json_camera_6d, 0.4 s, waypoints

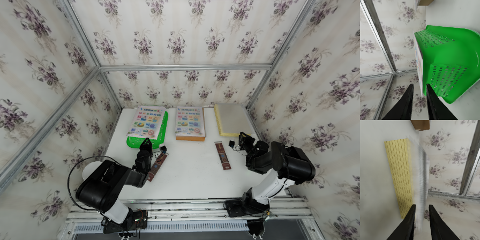R 414 101 839, -6 -61 79, 2 -79 -61, 26. L -202 130 775, -13 -65 75, -3 76 65, 23. Camera 786, 0 -65 -76
{"right": {"position": [0.414, 0.101, 0.839], "rotation": [-0.998, 0.023, -0.061, 0.019, -0.790, -0.613], "gripper": 0.026}, "left": {"position": [-0.202, 0.130, 0.775], "rotation": [0.991, -0.063, 0.116, -0.028, 0.758, 0.652], "gripper": 0.023}}

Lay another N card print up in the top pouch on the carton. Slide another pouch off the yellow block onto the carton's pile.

{"right": {"position": [0.417, 0.092, 0.851], "rotation": [-0.997, 0.034, -0.068, 0.014, -0.792, -0.611], "gripper": 0.027}, "left": {"position": [-0.202, 0.122, 0.784], "rotation": [0.991, -0.064, 0.117, -0.028, 0.757, 0.653], "gripper": 0.024}}
